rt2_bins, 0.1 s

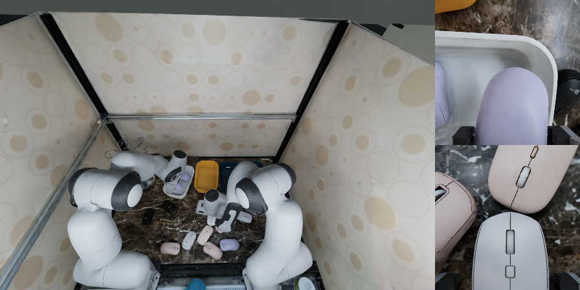R 290 -62 26, -1 -2 -100, 18 98 -2, 74. L 470 181 112, -9 23 -97, -96 24 14, 57. Camera -91 -49 1128, 66 -4 -75, -3 -100 3

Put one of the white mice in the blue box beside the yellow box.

0 128 128 127 128 128 128 8 129 128 126 128 128 128 201
